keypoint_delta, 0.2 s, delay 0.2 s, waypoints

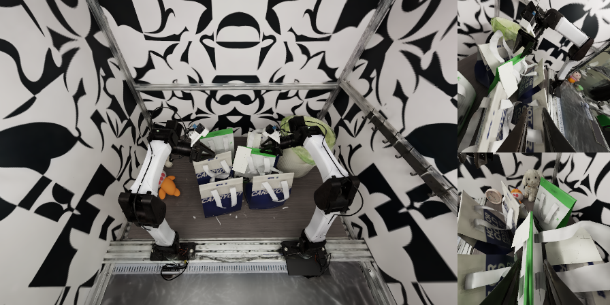R 177 607 521, -82 55 15, 20 2 98, 36. L -65 541 425, 94 33 2, 17 -44 -88, 23. Camera 893, 1 78 63, 100 -1 0

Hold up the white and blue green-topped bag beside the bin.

R495516500509516496512515505 L499500499501501505502497496
